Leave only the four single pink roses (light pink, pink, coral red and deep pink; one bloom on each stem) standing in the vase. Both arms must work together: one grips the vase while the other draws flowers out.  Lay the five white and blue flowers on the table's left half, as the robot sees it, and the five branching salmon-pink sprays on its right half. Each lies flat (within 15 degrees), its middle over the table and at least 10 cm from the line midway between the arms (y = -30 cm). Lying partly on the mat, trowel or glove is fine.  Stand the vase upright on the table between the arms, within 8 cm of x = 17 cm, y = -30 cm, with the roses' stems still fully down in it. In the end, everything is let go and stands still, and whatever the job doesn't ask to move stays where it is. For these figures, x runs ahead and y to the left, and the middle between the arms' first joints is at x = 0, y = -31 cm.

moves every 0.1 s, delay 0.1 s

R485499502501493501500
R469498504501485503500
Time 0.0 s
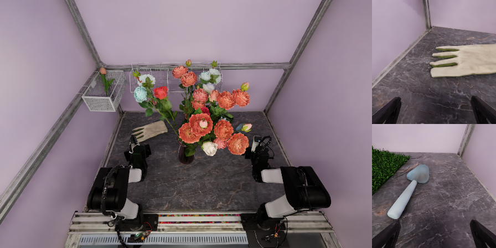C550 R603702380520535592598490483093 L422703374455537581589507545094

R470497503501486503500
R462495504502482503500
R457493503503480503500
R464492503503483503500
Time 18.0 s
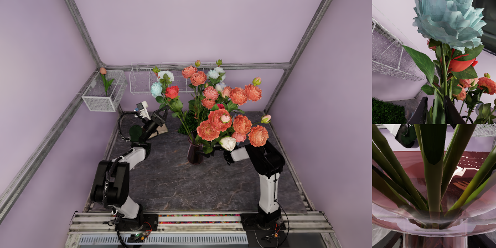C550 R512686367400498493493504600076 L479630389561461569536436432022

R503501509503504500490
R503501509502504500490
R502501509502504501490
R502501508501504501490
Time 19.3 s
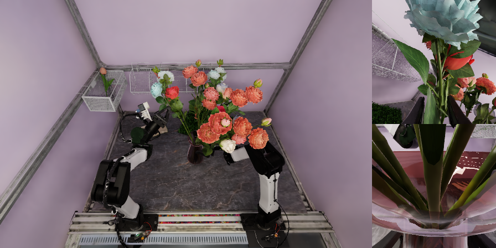C550 R512687367400498494494501600076 L482629387561457567534438429031

L507484509
L508482510
L508485512
L505490510
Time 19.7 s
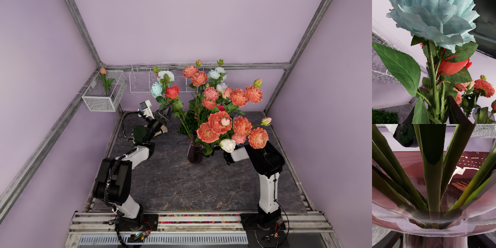C550 R512687368400498494494502600076 L485625388561455565532439428031

R501500498 L502494508
R501500497 L500495506499498500482
R500500497 L500495505500499500482
R500500497 L500494504500499500477
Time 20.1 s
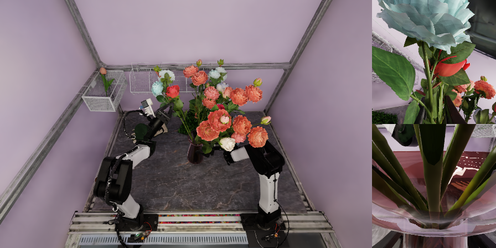C550 R512686368400498495495503600076 L485625390560455566533438429014

R500500497 L500494503501499501486
R501500497 L500495501501499500495
R500500497 L500497500
R500500497 L500497499
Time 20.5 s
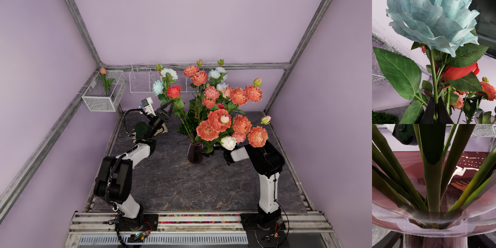C550 R512686368400498495495503600076 L485625391560456567534438429003

R500500497 L499497499
R500500498 L495487500
R500500498 L491477502
R500500498 L485465503501500499498
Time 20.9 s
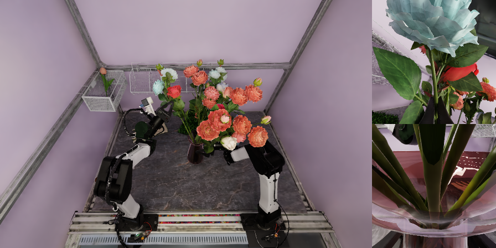C550 R512686368400498495495503600076 L486623392560456567534438429003

R500500498 L479457502501501498498
R500500498 L476459500501500497498
R500500498 L475457497502500497498
L474457496502501496498
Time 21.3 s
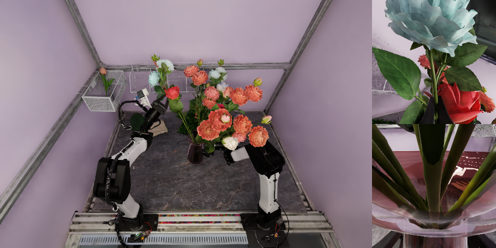C550 R512686368400498495495503600076 L480613395558455567533437429003

L472454496502501496498
L478463495502501497498
L477466495501502496498
L475466495500502496498
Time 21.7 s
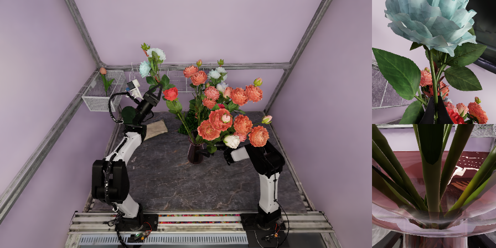C550 R513686368400498495494503600076 L473602396557452567531438428003

L469462497500502495498
L476472497500502496498
L477478500498503496498
L475484504496504495498
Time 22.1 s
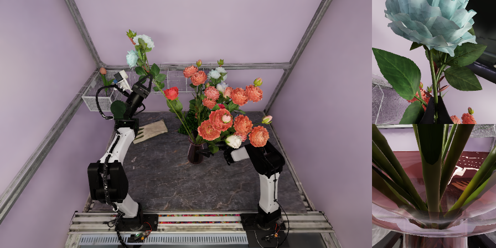C550 R513686368400498494494503600076 L464589394554446565530440425003

L470482507495504495498
L474487506495503495498
L478491505495504496498
L481495505495504496498
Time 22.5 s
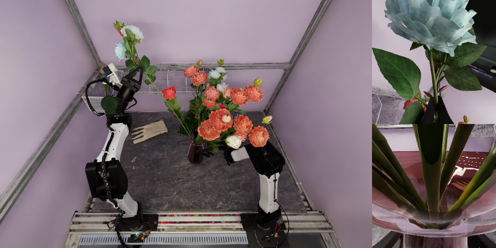C550 R513686368400498494494503600076 L455581395551443564527440425003

L481496506496503496498
L483498505496503497498
L486499504496503497498
L488499503497503498498
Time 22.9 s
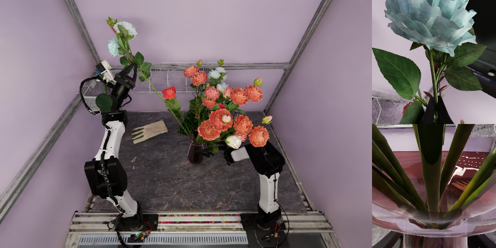C550 R513686368400498494494503600076 L450578396550442564524438425003

L489499502497503498498
L490500503497502498498
L490500503497502498498
L490499503497502498498
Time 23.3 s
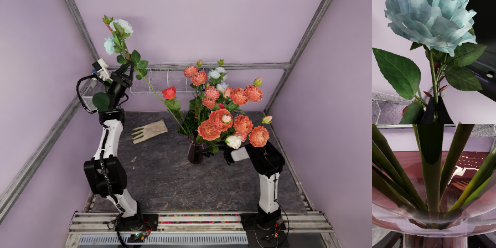C550 R513686368400498494494503600076 L447576396549441564523438425003

L491501503497502499498
L493503503497502499498
L496505503497502499498
L497506503497502499498
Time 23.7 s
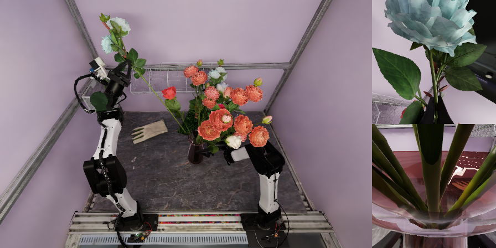C550 R513686368400498494494503600076 L446575396549441564522438425003

L497505503497502500498
L497505503497501500498
L497505503
L498503502
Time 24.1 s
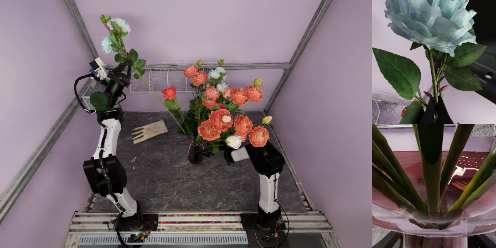C550 R513686368400498494494503600076 L445576397550442564522437426003

L499503502
L499503502
L499502502
L499502502
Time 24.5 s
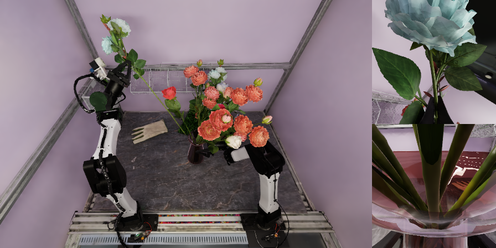C550 R513686368400498494494503600076 L445576397550442564521436426003

hold
hold
hold
L504509489494499499498
L507517477487497498498
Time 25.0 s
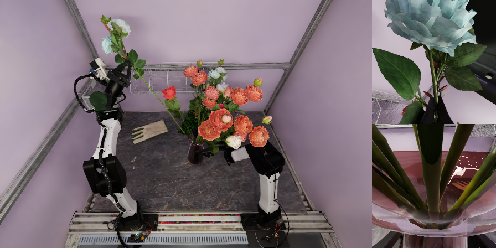C550 R513686368400498494494503600076 L445577397550443566521434427003

L509516472486496499498
L513511468490497501498
L516514473492497503498
L516532483489498503498
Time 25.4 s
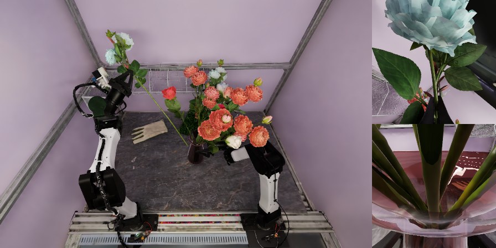C550 R513686368400498494494503600076 L447585390547454575521423440003

L513531493489498502498
L512532495490499502498
L512531492491499503498
L515534487491499504498
